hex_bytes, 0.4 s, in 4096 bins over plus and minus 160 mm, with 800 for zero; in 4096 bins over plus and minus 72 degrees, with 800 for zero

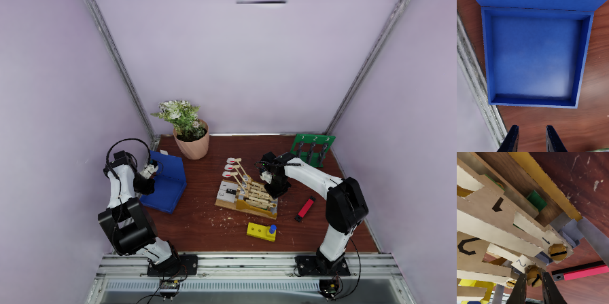R 213 795 393, 6 100 -6, 87 -2 49, 14. L -369 742 400, 6 98 19, 96 0 -30, 24. Camera 884, -1 77 64, 100 1 0

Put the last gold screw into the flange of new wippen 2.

8097F28168097F37FEFFF800800800800800800B7D
